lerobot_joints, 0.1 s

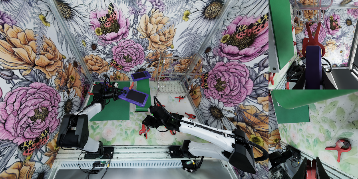R joints 53 72 46 -27 -12 63, 170 -22 137, 20 60 -78, -4 -79 -61, 18. L joints -2 90 49 43 77 -91, 349 125 276, 19 -98 0, 0 0 100, 22. Camera -65 58 796, 65 -1 -76, -1 -100 0
{"right_j1.pos": 53.1, "right_j2.pos": 71.6, "right_j3.pos": 46.2, "right_j4.pos": -27.0, "right_j5.pos": -11.6, "right_j6.pos": 62.9, "right_grip.pos": 20, "left_j1.pos": -2.5, "left_j2.pos": 90.3, "left_j3.pos": 48.7, "left_j4.pos": 42.8, "left_j5.pos": 76.9, "left_j6.pos": -91.1, "left_grip.pos": 24}

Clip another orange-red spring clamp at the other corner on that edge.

{"right_j1.pos": 40.4, "right_j2.pos": 63.8, "right_j3.pos": 44.7, "right_j4.pos": -23.3, "right_j5.pos": -20.8, "right_j6.pos": 61.2, "right_grip.pos": 0, "left_j1.pos": -2.5, "left_j2.pos": 90.3, "left_j3.pos": 48.7, "left_j4.pos": 42.8, "left_j5.pos": 76.9, "left_j6.pos": -91.1, "left_grip.pos": 0}
